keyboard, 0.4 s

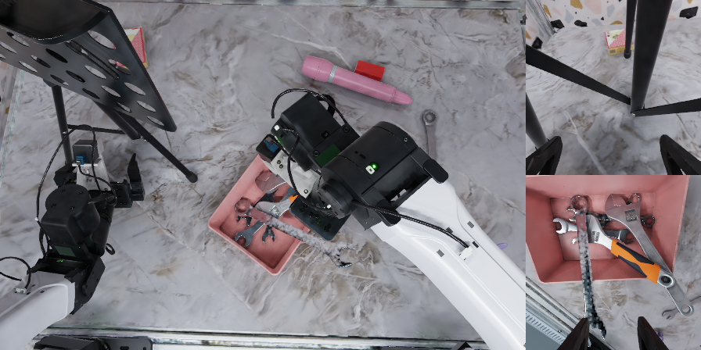R 81 568 107, -5 100 7, 63 -2 78, 43. L -296 689 212, -9 45 89, 99 11 4, 93. Camera 755, -1 97 26, 100 1 0

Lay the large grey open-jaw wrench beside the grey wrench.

R> a33 f25 s14 k3 q4 l2 z5
